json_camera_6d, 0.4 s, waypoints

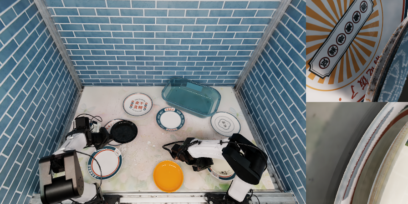R 288 317 853, 66 36 66, 73 -52 -45, 4. L -220 194 895, 56 14 82, 59 -76 -28, 4. Camera 890, 1 -63 -77
{"right": {"position": [0.288, 0.317, 0.853], "rotation": [-0.180, -0.775, 0.606, 0.728, -0.519, -0.447], "gripper": 0.004}, "left": {"position": [-0.220, 0.194, 0.895], "rotation": [-0.582, -0.635, 0.508, 0.586, -0.761, -0.279], "gripper": 0.004}}

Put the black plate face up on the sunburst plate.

{"right": {"position": [0.293, 0.319, 0.852], "rotation": [-0.180, -0.767, 0.615, 0.710, -0.534, -0.458], "gripper": 0.000}, "left": {"position": [-0.252, 0.192, 0.917], "rotation": [-0.627, -0.604, 0.492, 0.556, -0.789, -0.261], "gripper": 0.000}}
